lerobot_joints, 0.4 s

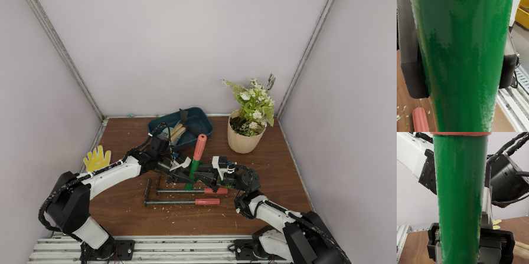R joints 26 68 19 64 -51 15, 210 -55 265, 20 96 17, 98 -19 -5, 22. L joints -36 95 64 -18 69 42, 209 -40 203, -36 -89 -27, -93 35 8, 22. Camera -127 -70 883, 65 1 -76, 0 -100 -1
{"right_j1.pos": 26.4, "right_j2.pos": 67.8, "right_j3.pos": 19.4, "right_j4.pos": 63.8, "right_j5.pos": -51.1, "right_j6.pos": 15.3, "right_grip.pos": 24, "left_j1.pos": -35.9, "left_j2.pos": 94.9, "left_j3.pos": 64.1, "left_j4.pos": -17.9, "left_j5.pos": 69.1, "left_j6.pos": 41.6, "left_grip.pos": 23}

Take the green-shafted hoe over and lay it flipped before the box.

{"right_j1.pos": 26.3, "right_j2.pos": 68.1, "right_j3.pos": 19.7, "right_j4.pos": 64.2, "right_j5.pos": -51.7, "right_j6.pos": 15.4, "right_grip.pos": 54, "left_j1.pos": -35.9, "left_j2.pos": 94.8, "left_j3.pos": 63.8, "left_j4.pos": -17.1, "left_j5.pos": 68.9, "left_j6.pos": 41.0, "left_grip.pos": 0}
